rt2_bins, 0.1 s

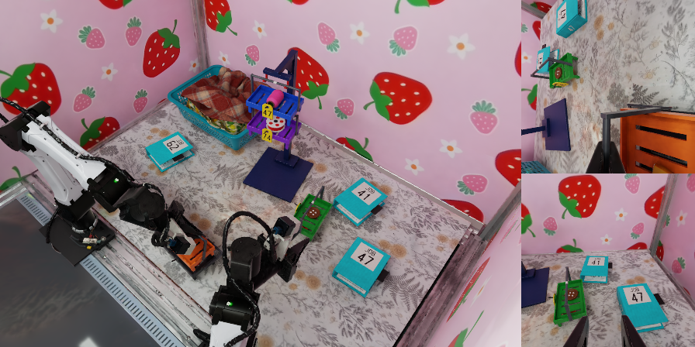R 252 -274 228, 98 -9 -17, -10 -100 0, 29. L 141 -41 145, 53 -54 -65, -76 4 -65, 6. Camera -173 -534 1025, 49 43 -76, 65 -76 -1

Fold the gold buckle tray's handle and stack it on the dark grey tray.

0 128 128 128 128 128 128 175 127 128 126 130 128 127 255
